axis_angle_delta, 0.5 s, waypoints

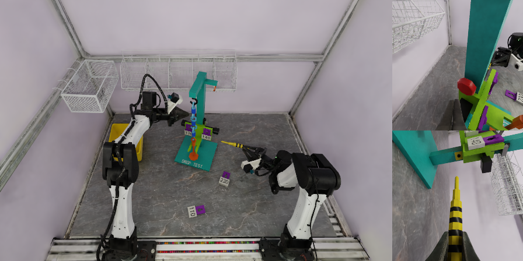R 415 -201 98, 69 71 -8, 18 -7 98, 17. L 526 93 233, 24 -94 -26, -97 -24 -1, 0. Camera -102 56 877, 63 -1 -77, -1 -100 1

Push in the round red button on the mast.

right position: 0.0 0.0 0.0; gripper: 0.4
left position: 0.3 0.2 0.0; rotation: 0.27 0.21 0.94 0.4
